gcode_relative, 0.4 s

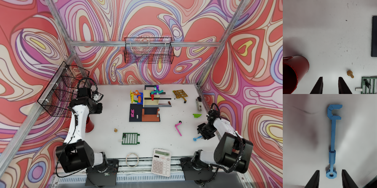R 175 -385 47, 0 2 -100, -92 -39 -1, 33. L 309 347 201, 41 -5 -91, 0 -100 5, 22. Camera -123 65 890, 64 -2 -77, -2 -100 1

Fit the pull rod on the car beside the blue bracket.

T1 G91 G1 X-0.2 Y-0.2 Z-13.4 A0.3 B0.5 C-0.8 S34.0
T2 G91 G1 X0.0 Y0.0 Z0.0 A0.0 B0.0 C0.0 S23.1
